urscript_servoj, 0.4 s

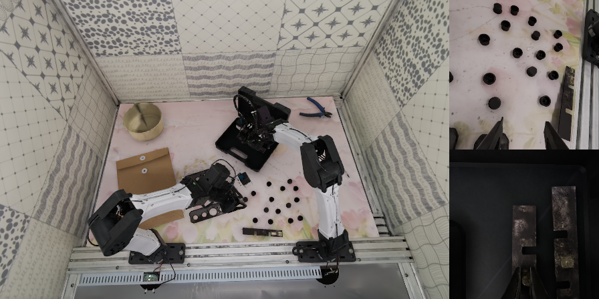R joints 25 126 93 -30 -9 -27, 464 -64 25, 33 32 -89, 79 -61 7, 11. L joints -50 81 40 -11 25 6, 163 -4 86, 1 -71 -70, -91 -30 29, 43. Camera -139 38 977, 51 2 -86, -1 -100 -2
servoj([0.4380, 2.2014, 1.6238, -0.5193, -0.1514, -0.4767]) # right
rq_move(226) # right
servoj([-0.8800, 1.4205, 0.7024, -0.1852, 0.4407, 0.1105]) # left
rq_move(138) # left

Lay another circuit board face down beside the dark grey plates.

servoj([0.4469, 2.1657, 1.7468, -0.6959, -0.1485, -0.4564]) # right
rq_move(255) # right
servoj([-0.5907, 1.5160, 0.5844, 0.4278, 0.8196, -0.4956]) # left
rq_move(127) # left
